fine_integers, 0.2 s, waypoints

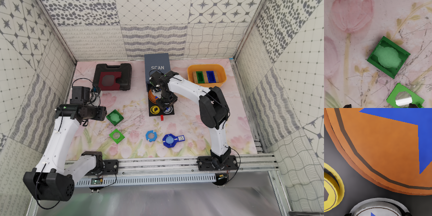R 293 -55 94, 0 0 -100, 64 -77 0, 46. L 231 281 178, 46 -10 -88, -21 -98 0, 55. Camera -187 -10 941, 49 -2 -87, -4 -100 0
29334,-5503,9424,-29520,-10720,-13,4550,23146,28108,17782,29848,-3146,7525,5525

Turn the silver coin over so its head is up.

29334,-5503,9420,-29515,-10718,-35,4006,23148,28105,17788,29842,-3154,7539,5552
